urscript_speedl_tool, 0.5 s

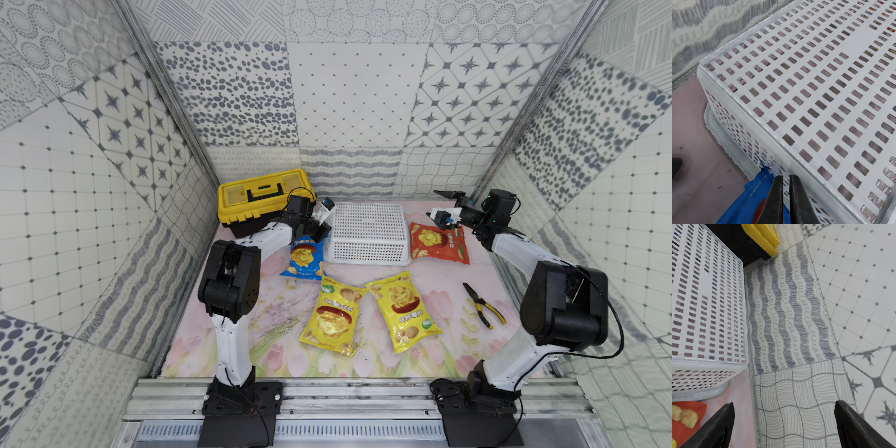R 323 570 547, -67 23 70, 16 -88 44, 73. L -30 699 547, 57 66 49, 65 0 -76, 8. Camera 799, 0 78 63, 100 0 0

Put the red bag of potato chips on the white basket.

speedl(in_tool([0.009, -0.029, -0.025, 0.17, -0.20, 0.40]), a=5) # right
rq_move(87) # right
speedl(in_tool([0.000, 0.000, 0.000, 0.00, 0.00, 0.00]), a=5) # left
rq_move(233) # left
